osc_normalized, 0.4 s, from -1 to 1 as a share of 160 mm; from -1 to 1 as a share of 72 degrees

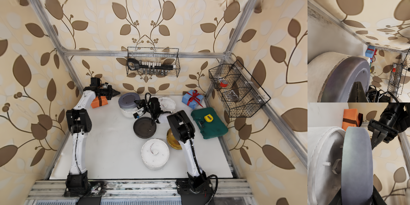R 521 49 135, 55 82 -15, 9 12 99, 35. L 613 191 157, 40 -81 -44, 20 -39 90, 0. Camera -117 -52 863, 66 -3 -75, -3 -100 2

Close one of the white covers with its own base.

[0.003, -0.005, -0.008, -0.001, 0.003, -0.003, 0.57, -0.027, -0.071, 0.006, 0.001, -0.027, 0.001, 1.00]
